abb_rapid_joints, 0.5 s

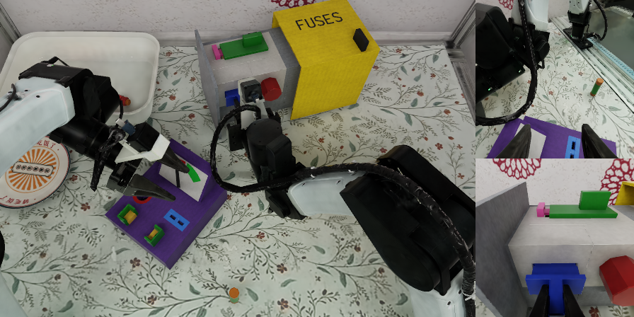R joints 38 124 62 50 22 5, 477 -8 107, 95 28 -16, 28 -96 0, 12. L joints -9 111 85 -85 63 113, 272 106 173, -32 -84 -43, -93 36 -1, 48. Camera 15 5 708, 49 -1 -87, -1 -100 0
T_ROB_R: MoveAbsJ [37.7,124.2,61.9,49.8,22.1,5.1], vmax, fine, tool0;
T_ROB_R: g_MoveTo 11.8;
T_ROB_L: MoveAbsJ [-9.3,111.0,85.0,-85.1,62.7,113.4], vmax, fine, tool0;
T_ROB_L: g_MoveTo 48.1;

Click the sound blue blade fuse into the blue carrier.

T_ROB_R: MoveAbsJ [36.8,126.5,66.4,47.3,21.1,5.0], vmax, fine, tool0;
T_ROB_R: g_MoveTo 0.0;
T_ROB_L: g_MoveTo 48.5;
